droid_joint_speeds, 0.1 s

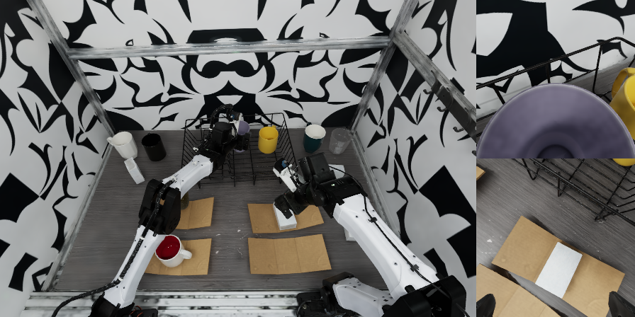R joints 13 65 56 -50 -9 -20, 275 -213 189, 47 26 -85, 57 -82 6, 94. L joints -33 156 136 1 -3 -1, 627 -92 127, 82 -46 -34, -49 -87 0, 83. Camera -101 -44 868, 62 -3 -78, -9 -100 -3

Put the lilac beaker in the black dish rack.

[0.00, 0.00, 0.00, 0.00, 0.00, 0.00, 0.00, 0.00, 0.02, 0.03, -0.01, 0.00, 0.00, 0.24]
